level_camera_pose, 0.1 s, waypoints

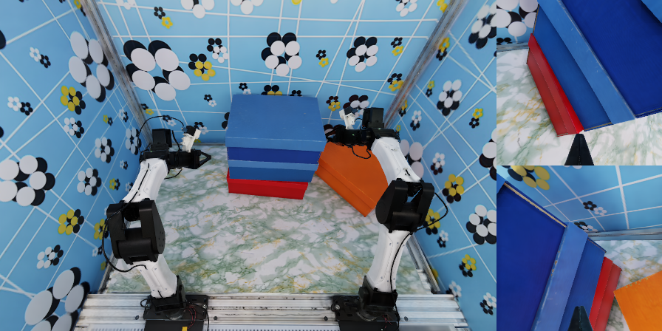R 320 649 685, -61 53 59, 76 60 25, 0. L -153 653 575, 72 48 49, 69 -49 -53, 0. Camera 885, 0 77 63, 100 0 0
R580662421439553559576560525000 L462663394572548549569451447000

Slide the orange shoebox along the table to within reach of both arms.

R583672439467556576594530518001 L450665375550556567585482451000
